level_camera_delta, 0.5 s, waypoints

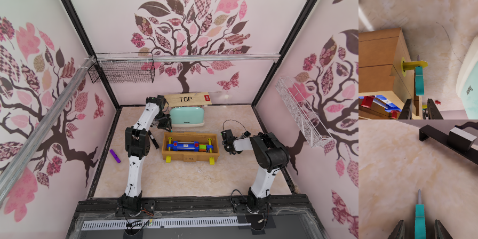R 418 871 499, 71 56 44, 52 0 -85, 35. L -71 769 554, 38 92 -6, 17 -1 99, 17. Camera 888, -1 77 64, 100 1 0

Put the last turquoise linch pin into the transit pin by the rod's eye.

R500502500499499501501 L500500500500500500499
